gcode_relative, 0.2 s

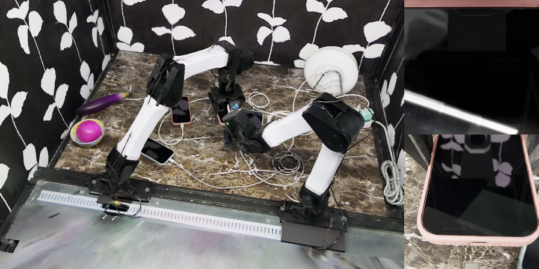R 247 -26 80, 75 32 -58, 40 -92 0, 10. L 341 8 87, -6 -3 -100, 38 -92 1, 75. Camera -642 -85 1025, 67 12 -74, 17 -98 -1

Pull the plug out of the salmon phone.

T1 G91 G1 X-4.3 Y-1.4 Z-10.0 A0.7 B-0.5 C0.6 S0.0
T2 G91 G1 X10.8 Y3.7 Z-10.2 A-0.8 B-1.8 C-10.2 S34.1
